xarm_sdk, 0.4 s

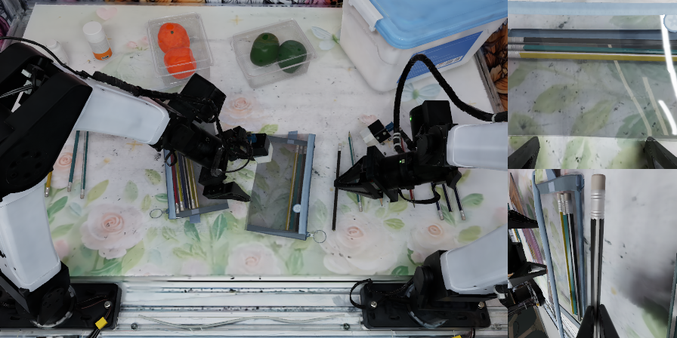R 221 -188 35, 12 75 -65, -12 -64 -76, 6. L 245 -9 14, -11 -68 -72, -99 16 0, 90. Camera -119 -8 704, 48 -2 -88, 0 -100 2
right.set_servo_cartesian([221.1, -187.9, 35.3, -130.8, 0.7, -10.0])
right.set_gripper_position(54)
left.set_servo_cartesian([245.1, -8.6, 13.7, 179.8, -43.9, -98.9])
left.set_gripper_position(812)

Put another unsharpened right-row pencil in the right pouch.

right.set_servo_cartesian([236.7, -135.9, 27.9, -124.4, -2.1, -10.1])
right.set_gripper_position(0)
left.set_servo_cartesian([245.0, -8.7, 13.6, 179.8, -43.9, -98.9])
left.set_gripper_position(817)
